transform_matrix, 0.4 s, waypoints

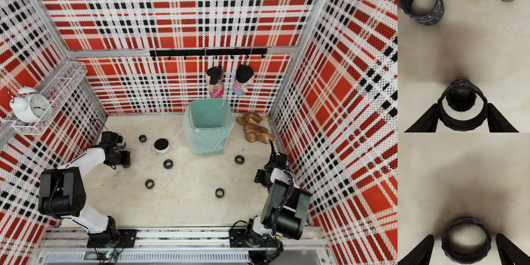R 245 -419 16, 26 -11 -96, -41 -91 0, 80. L 356 331 58, 35 3 -93, 7 -100 0, 55. Camera -129 -86 890, 63 1 -78, 0 -100 -2
right matrix: 0.876 -0.409 0.255 0.245 -0.392 -0.913 -0.115 -0.419 0.280 0.000 -0.960 0.016; gripper: 0.080
left matrix: 0.932 0.075 0.354 0.356 0.069 -0.997 0.028 0.331 0.355 -0.001 -0.935 0.058; gripper: 0.055

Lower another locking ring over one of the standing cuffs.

right matrix: 0.876 -0.408 0.257 0.246 -0.392 -0.913 -0.114 -0.419 0.281 -0.001 -0.960 0.016
left matrix: 0.944 0.076 0.322 0.355 0.070 -0.997 0.028 0.332 0.323 -0.004 -0.946 0.045; gripper: 0.014
